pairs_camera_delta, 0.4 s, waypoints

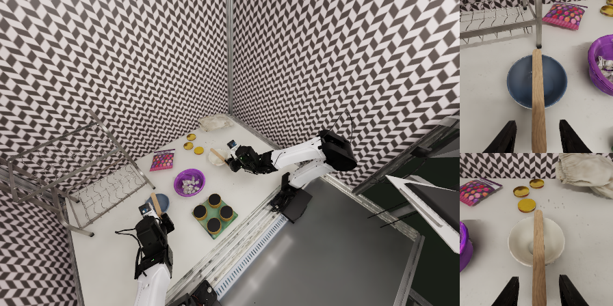R -1 29 811, -59 -14 79, 72 -54 44, 44. L -302 273 638, -44 -15 88, 84 -43 34, 45. Camera 765, 0 -64 -77

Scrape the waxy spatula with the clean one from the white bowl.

done
